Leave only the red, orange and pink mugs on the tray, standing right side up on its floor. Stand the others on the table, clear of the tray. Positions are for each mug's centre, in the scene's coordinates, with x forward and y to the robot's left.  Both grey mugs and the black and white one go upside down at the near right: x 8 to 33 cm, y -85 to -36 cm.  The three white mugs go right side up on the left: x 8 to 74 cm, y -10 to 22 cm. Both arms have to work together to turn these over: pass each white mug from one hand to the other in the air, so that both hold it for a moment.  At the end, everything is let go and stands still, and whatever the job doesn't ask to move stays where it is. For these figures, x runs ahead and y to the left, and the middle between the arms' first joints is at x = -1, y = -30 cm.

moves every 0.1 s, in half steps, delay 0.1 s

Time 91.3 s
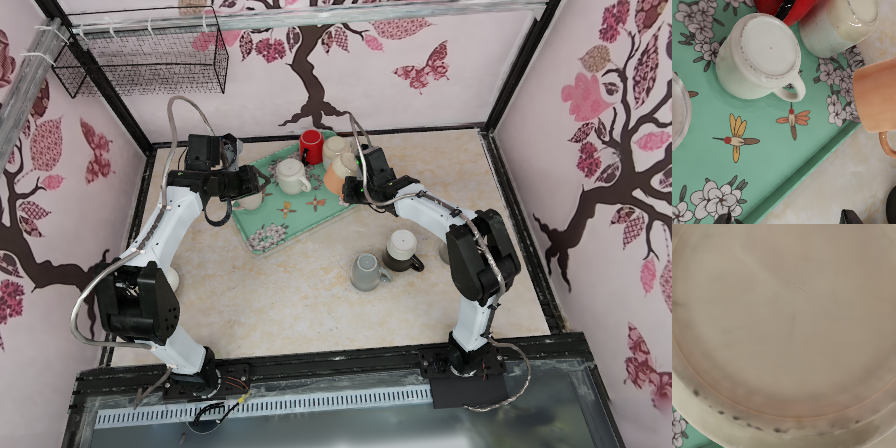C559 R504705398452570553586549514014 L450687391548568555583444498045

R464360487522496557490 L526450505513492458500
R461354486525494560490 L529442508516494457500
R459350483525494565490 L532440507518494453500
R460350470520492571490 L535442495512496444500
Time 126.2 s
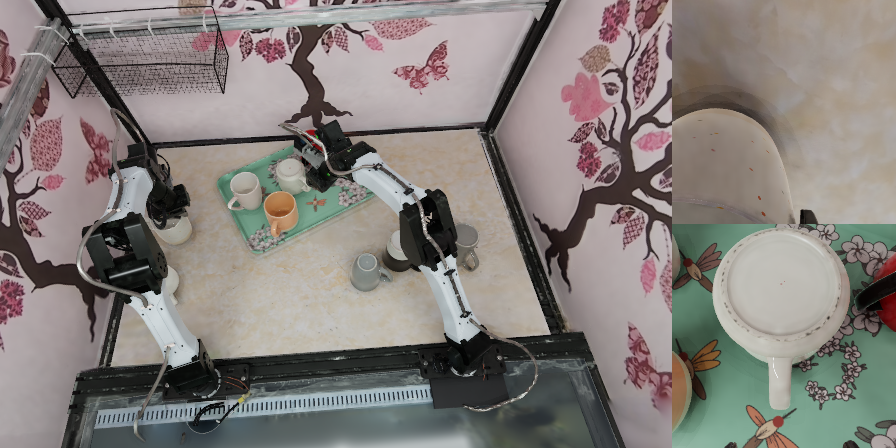C559 R480711413452580536560500580045 L390718387504599517592490537008

L502500494
L502500494
L503500497
hold
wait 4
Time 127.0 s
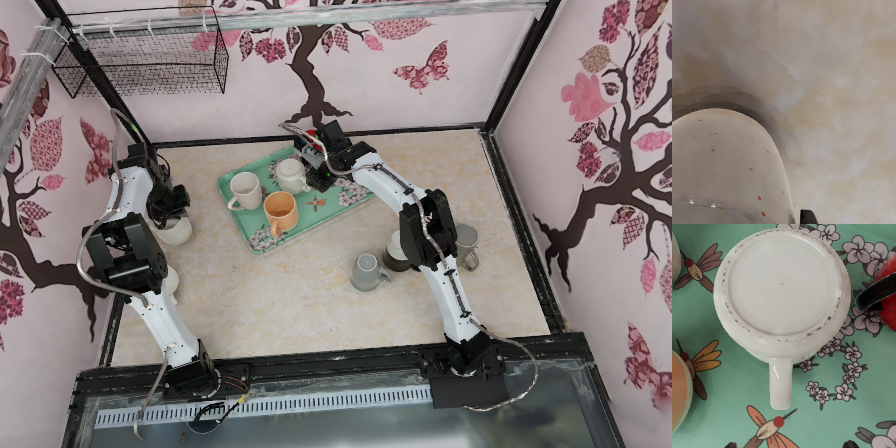C559 R480711413452580536560500580045 L390718386504599516592490538008

hold
R492512503500502500500
R484526506500504500500
R479546513
R476560516
R474560520
R475552522
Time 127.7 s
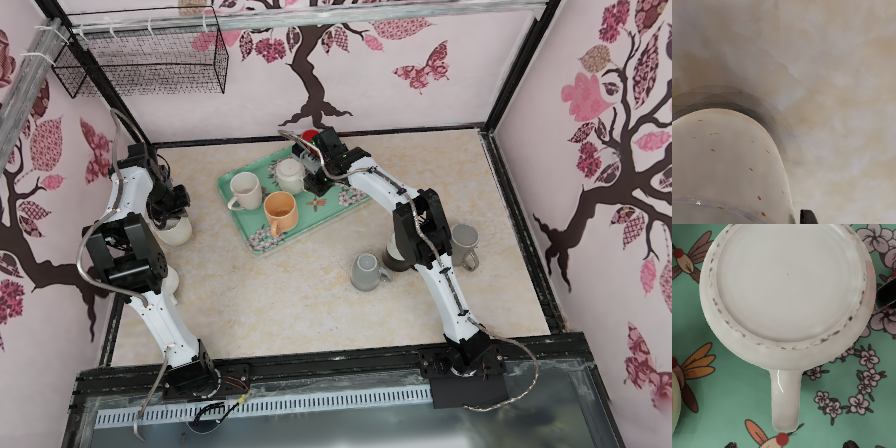C559 R477722414452581533560502580045 L390718386504599515592490538008

R477534523506504502500
R479516524507504503500
R481498525509504504500
R484486523509504504500
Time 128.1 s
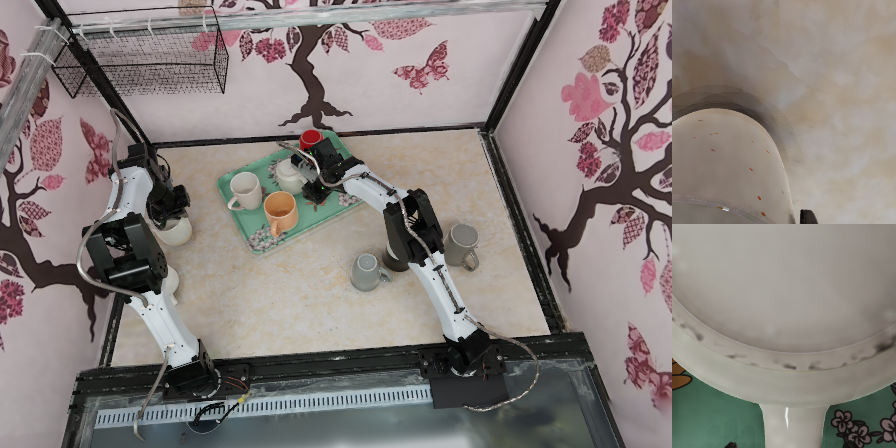C559 R475731415453582532560503580045 L390718386504599515592490538008

R487478521509504504500
R489478517507504503500
R492480514507504503500
R492480514506504500500
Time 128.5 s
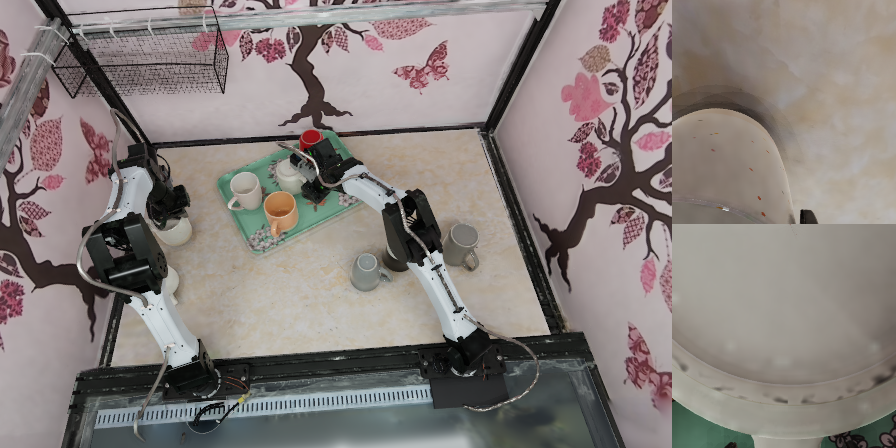C559 R475730416452581533560502580045 L390718386504599515592490538008

R493482512506504500500
R494482510506504500500
R497486507504504500460 L499500502502500501539
R498490506502502501460 L499500502502500501539
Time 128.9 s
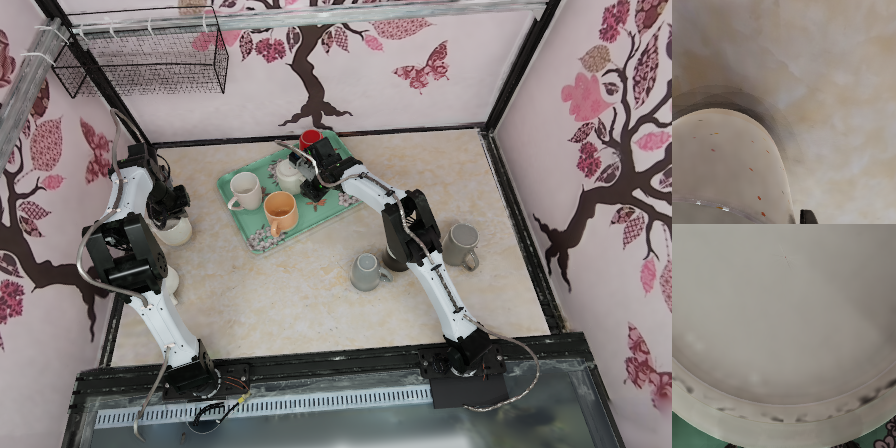C559 R474729417452581535560501580024 L390718386504599515592490538018

R500490506502502501476 L499500502502500501527
R500490506502502501488
R500490504504502502488
R500490504504500502488
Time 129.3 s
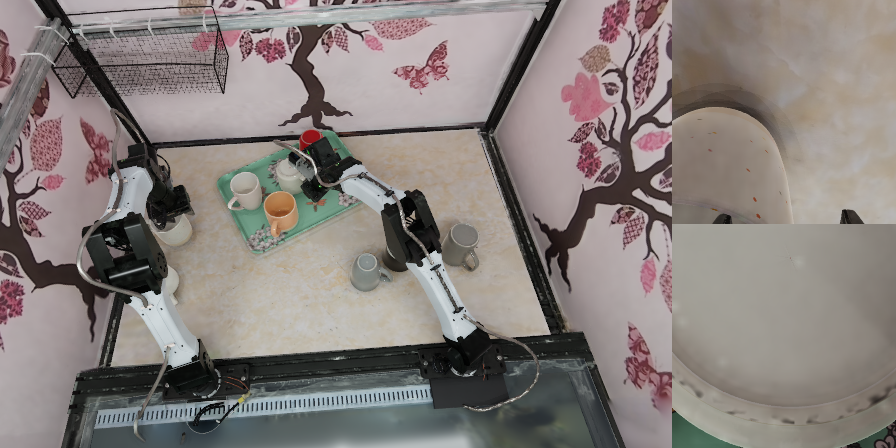C559 R474729417453581535561501579013 L390718386504599515592490538045

R500492504 L499474497
R500492504 L496448494
R500468504 L506424490506498490500
R498444504 L514404488516498478500
R498420499498506514490 L529402482520496467500
R495400496494512530490 L542402478525496461500
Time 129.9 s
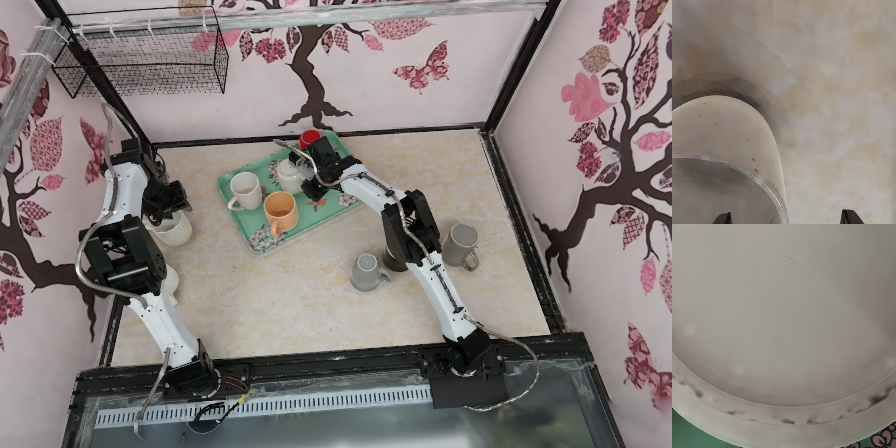C559 R475728416455582535562501579013 L391709384510598518590483540045

R491384490492518544490 L559408484527496457500
R487364479492520555490 L570418484526496454500
R484342482495520563490 L577430482525496452500
R478352500503514555490 L557452487518498462500
